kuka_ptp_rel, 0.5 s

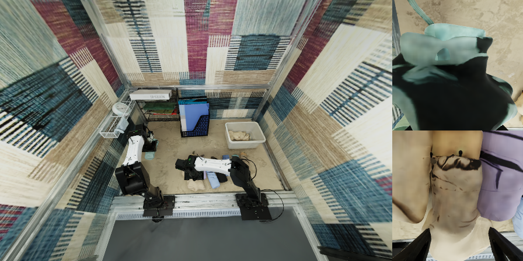R joints 71 122 99 -70 0 72, 133 71 58, -2 -5 -100, -3 -100 5, 79. L joints 15 89 78 -68 3 15, 309 379 155, 19 0 -98, 1 -100 0, 46. Camera -112 59 889, 63 -1 -78, -2 -100 -1

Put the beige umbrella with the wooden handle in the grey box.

R: PTP_REL {A1 -0.05, A2 0.93, A3 -3.25, A4 4.12, A5 -0.04, A6 -0.05}
R: GRIP(78.6)
L: GRIP(32.7)
